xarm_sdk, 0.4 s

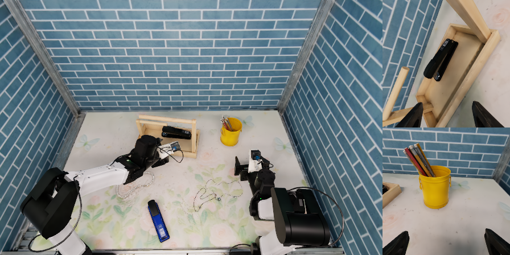R 362 -309 109, 98 5 -19, 6 -100 6, 93. L 411 49 124, 77 -33 -55, -64 -37 -68, 60. Camera -123 -66 884, 65 -1 -76, -1 -100 0
right.set_servo_cartesian([362.1, -308.7, 109.0, 162.5, -78.5, 20.7])
right.set_gripper_position(850)
left.set_servo_cartesian([410.9, 48.7, 123.9, -128.9, -29.4, -91.6])
left.set_gripper_position(553)

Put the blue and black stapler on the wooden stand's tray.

right.set_servo_cartesian([362.1, -308.7, 109.1, 162.4, -78.5, 20.7])
left.set_servo_cartesian([346.4, 81.3, 117.1, -172.5, -48.7, -45.1])
left.set_gripper_position(556)
